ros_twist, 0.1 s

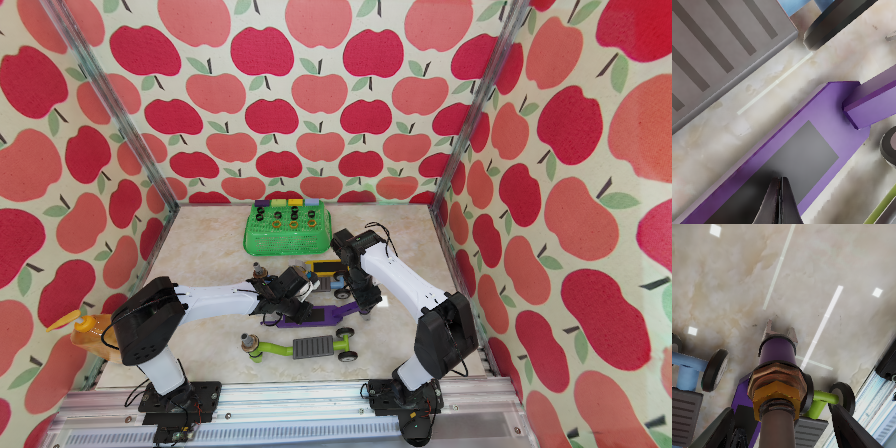R 218 -191 139, -1 -13 -99, -92 -39 7, 65. L 220 -26 33, 15 -46 -88, -60 -75 29, 0. Camera -142 -90 879, 66 -3 -75, -2 -100 2

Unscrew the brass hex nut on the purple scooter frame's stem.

right_twist: {linear: {x: 0.000, y: 0.000, z: 0.000}, angular: {x: 0.04, y: -0.01, z: 0.04}}
right_gripper: {position: 0.054}
left_twist: {linear: {x: 0.000, y: 0.000, z: 0.000}, angular: {x: 0.00, y: 0.00, z: 0.00}}
left_gripper: {position: 0.000}
